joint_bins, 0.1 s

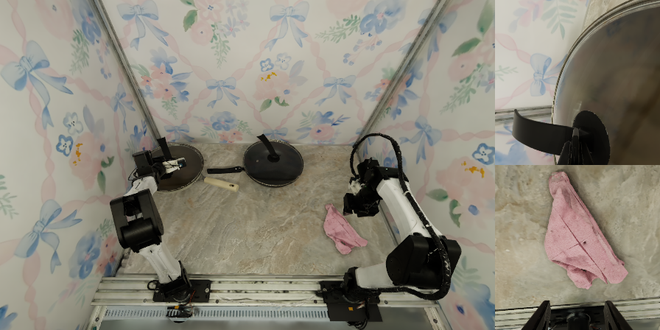R joints -7 84 74 -81 0 0, 241 -334 154, 0 0 -100, -12 -99 1, 49. L joints 23 105 68 4 25 89, 499 440 143, 86 -10 -50, -51 -23 -83, 6. Camera -118 78 882, 63 -1 -77, 1 -100 1

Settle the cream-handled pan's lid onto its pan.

128 128 128 128 128 128 138 128 128 128 127 128 128 0
